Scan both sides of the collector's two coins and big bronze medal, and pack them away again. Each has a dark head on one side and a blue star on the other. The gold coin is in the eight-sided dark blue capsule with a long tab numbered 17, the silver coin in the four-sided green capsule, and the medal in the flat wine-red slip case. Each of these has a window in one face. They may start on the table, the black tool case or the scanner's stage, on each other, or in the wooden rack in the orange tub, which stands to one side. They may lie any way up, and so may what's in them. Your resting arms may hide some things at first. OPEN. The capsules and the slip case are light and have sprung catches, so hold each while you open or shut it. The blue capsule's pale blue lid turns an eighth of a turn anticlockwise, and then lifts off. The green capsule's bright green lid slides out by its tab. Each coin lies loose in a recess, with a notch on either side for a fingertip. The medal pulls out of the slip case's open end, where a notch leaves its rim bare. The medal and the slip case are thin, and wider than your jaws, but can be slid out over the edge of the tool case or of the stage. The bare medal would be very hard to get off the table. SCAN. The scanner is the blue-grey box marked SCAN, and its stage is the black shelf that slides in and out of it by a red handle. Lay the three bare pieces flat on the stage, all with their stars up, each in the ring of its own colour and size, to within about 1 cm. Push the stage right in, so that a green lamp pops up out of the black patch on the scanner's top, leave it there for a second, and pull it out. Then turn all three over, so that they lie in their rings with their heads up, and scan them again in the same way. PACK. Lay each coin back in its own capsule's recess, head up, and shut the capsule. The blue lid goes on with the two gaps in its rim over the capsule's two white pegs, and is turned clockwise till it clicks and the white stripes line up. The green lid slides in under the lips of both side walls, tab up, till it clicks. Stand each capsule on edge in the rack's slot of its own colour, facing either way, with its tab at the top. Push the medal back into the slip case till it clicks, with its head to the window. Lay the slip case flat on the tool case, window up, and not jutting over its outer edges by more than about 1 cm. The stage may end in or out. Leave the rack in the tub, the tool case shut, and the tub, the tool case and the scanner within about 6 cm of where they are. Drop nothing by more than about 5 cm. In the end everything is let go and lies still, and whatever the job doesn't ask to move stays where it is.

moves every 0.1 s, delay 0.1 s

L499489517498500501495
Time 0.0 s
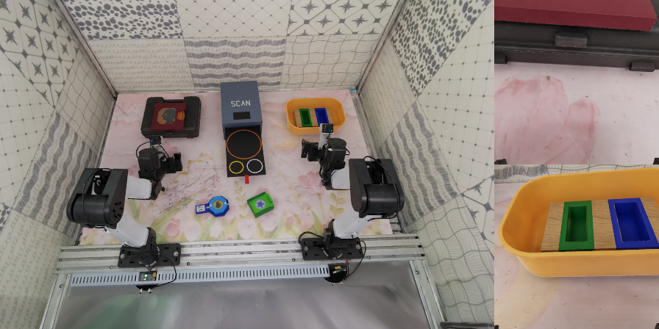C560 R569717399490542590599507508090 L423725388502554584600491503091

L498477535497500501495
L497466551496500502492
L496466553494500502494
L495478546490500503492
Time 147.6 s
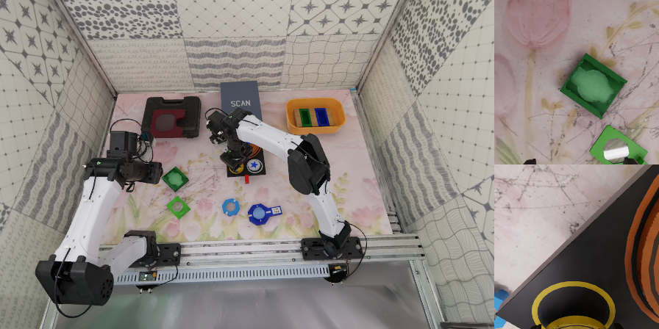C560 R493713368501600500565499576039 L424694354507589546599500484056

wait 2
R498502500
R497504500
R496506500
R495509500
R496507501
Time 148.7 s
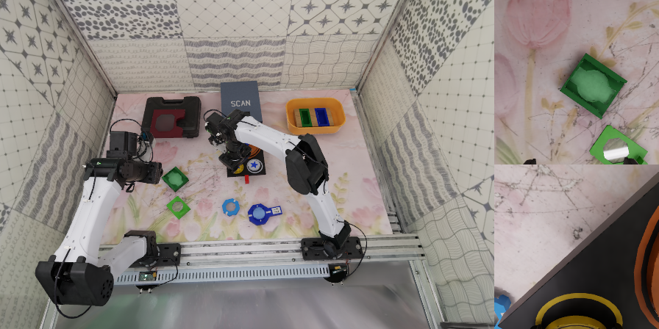C560 R492714368501600500565499576039 L424694354507588546599500484056

R499502500
R499502500
R500503500
R501502500
R501502499
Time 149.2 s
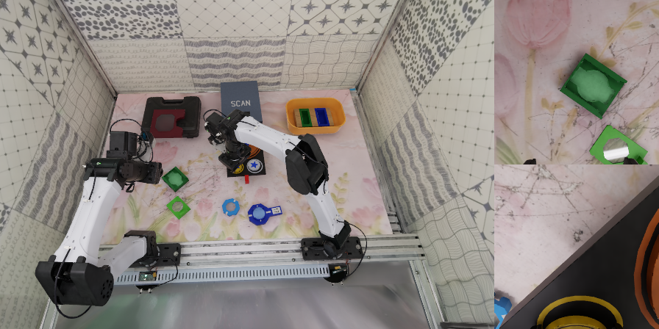C560 R491714369500600500565499576039 L424694354507588546599500484056

R501502499
R502502499
R502502499
R501501499
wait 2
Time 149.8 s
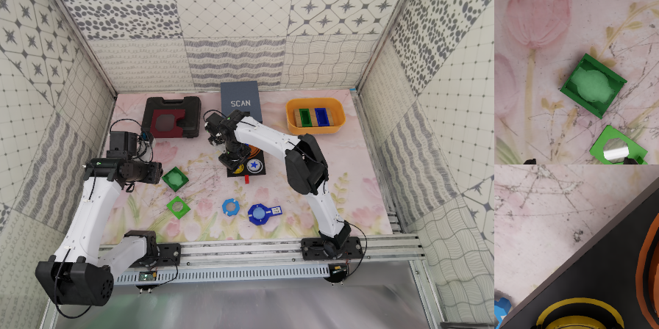C560 R492715369501600500565499576039 L424694354507588546599500484056

hold
R501500500500500500515 L515501500501499500500
R501500500500500500515 L530501500501498500500
R501500500500500500510 L538502500501497499500
R503488500 L537504501501492499500
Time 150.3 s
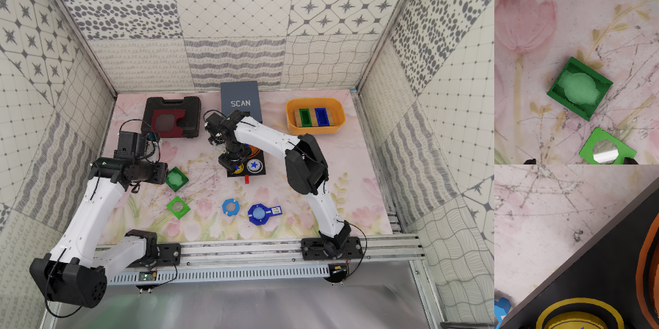C560 R492715368501600500565499576053 L434693353511588547598500478056

R505476500 L534506503500488499500
R506468501 L531505504500486500500
R517463500 L532503505501486499494
R529464496 L532501506503486499494
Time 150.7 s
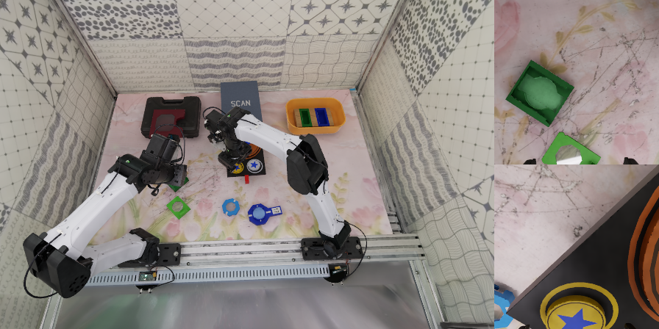C560 R492710369501600500565499576053 L447695353509588546598500482054

R538463492 L532501506503487499500
R544464492504504503500 L534502505503487500500
R544468492508508506500 L536502505503487500500
R540476493510510507500 L534502505503488500500
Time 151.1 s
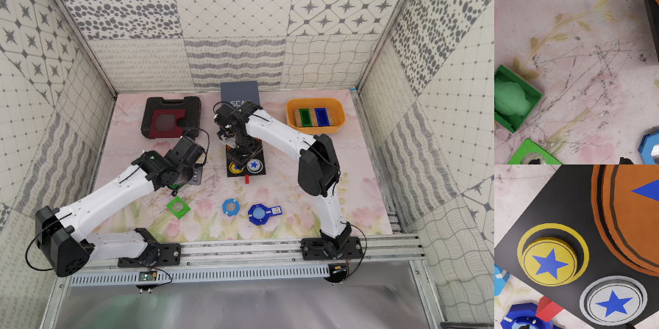C560 R505704365502600499567499574053 L460696353507588548599499488051

R537480498513511508500 L532503505503488500500
R536483503514513509500 L531503505503489501500
R539485503514513509500 L533503504502490501500
R540484504515514509500 L534504503502490501500
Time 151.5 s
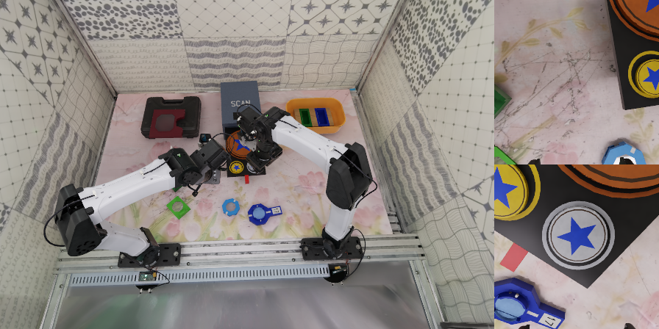C560 R519701362498600506576498565053 L474696354505587549600498494051

R539483504516513509500 L533505502502490502500
R538484503516513508500 L531506501502490503500
R539485503515513508500 L530507501501491504500
R540486503515513507500 L529507501501491505500
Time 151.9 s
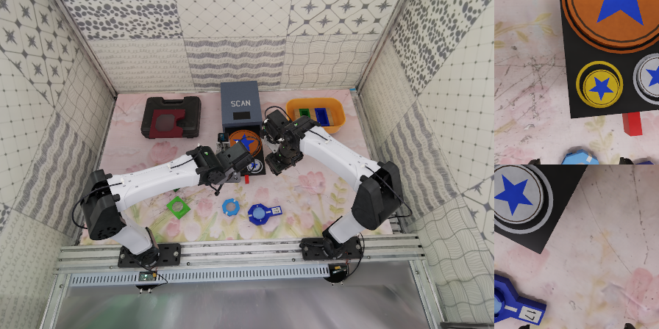C560 R533699360493598517584496554053 L488696355504586551600495500051

R541486502514513507500 L528508500501491505500
R541486501515512507500 L521515500501492505500
R541486501515511507500 L512522501501493506500
R537487500514509506500 L505526502501494507500
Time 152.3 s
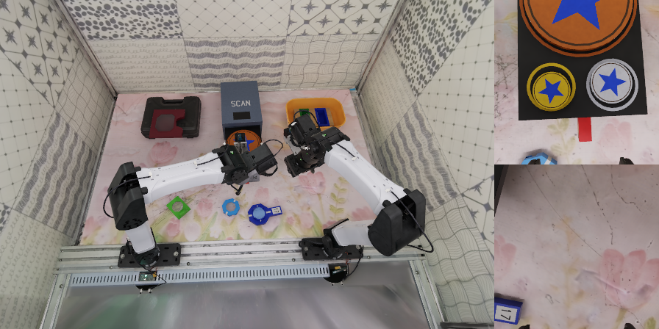C560 R550697358492595530593496537053 L499699356501586551600495506051

R524488502511506505500 L502521503501496506500
R518489503510503504500 L500513502502497505500
R515491503509502504500 L497507502502498504500
R516491502509503504500 L496505502502498504500
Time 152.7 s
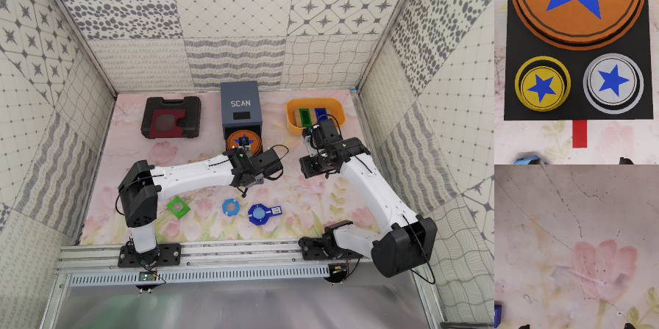C560 R557697358492593535595497530053 L501702356500586551600496508051

R514490502509502504500 L495505502501499504500
R510490503508501504500 L495506502501499505500
R508491504508500503500 L495506502501499505500
R506492504507500503500 L495506501501499505500
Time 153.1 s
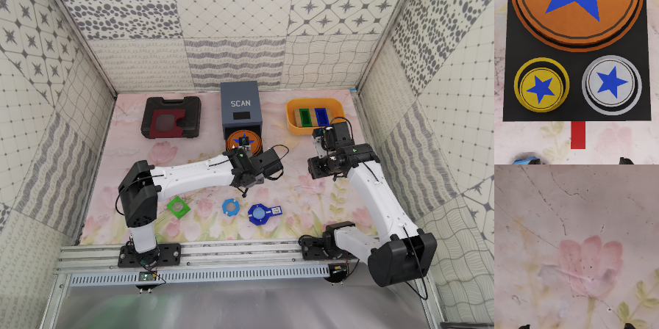C560 R562696357492592539597498525053 L501702356499585552600496508051

R506492504507500503500 L495505500501499504500
R506491504508500503500 L496503500
R506491504508500502500 L497501499
R502491504507499502500 L498501499
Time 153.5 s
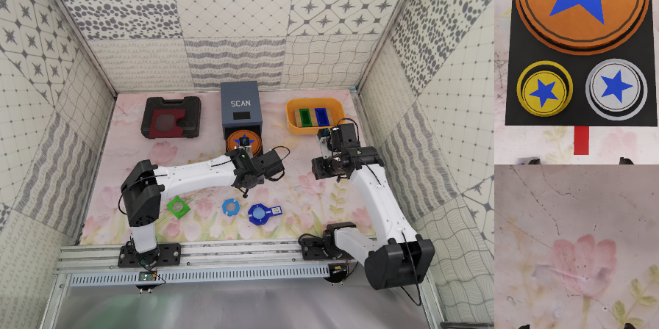C560 R565696356491591540597499523053 L500703357497585553600498509051

R500491505506498502500 L498502499
R498492505506498502500
R499492505506498501500
R499492505506498501500
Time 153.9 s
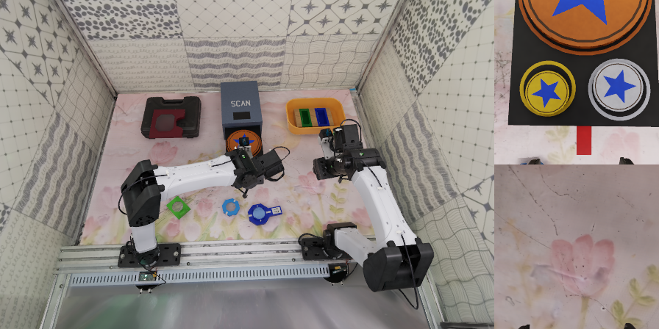C560 R565696356491591541597499523053 L500703357496585553600499509051

R499492505506499501500
R499493505505499501500
R499495504503499501500
R500498502
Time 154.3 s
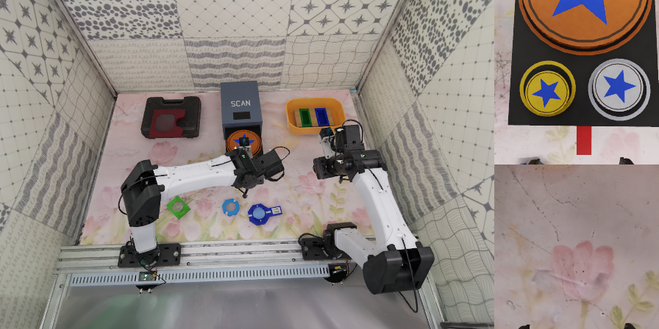C560 R565694357489589545597499524053 L500703357496585553600499509051

hold
hold
hold
hold
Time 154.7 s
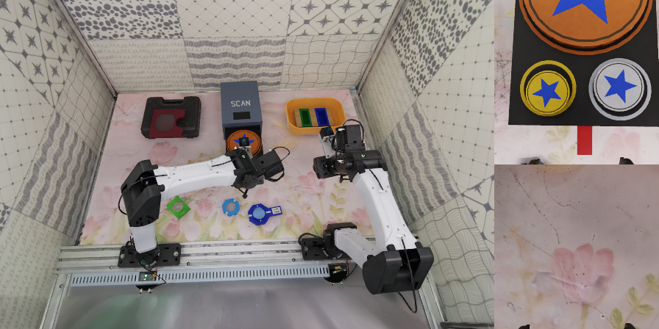C560 R565694358489589545597500525053 L500703357496585553600499509051

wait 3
L499514503499500501500
L497528506498500502500
L496533506497500502500
L500532506
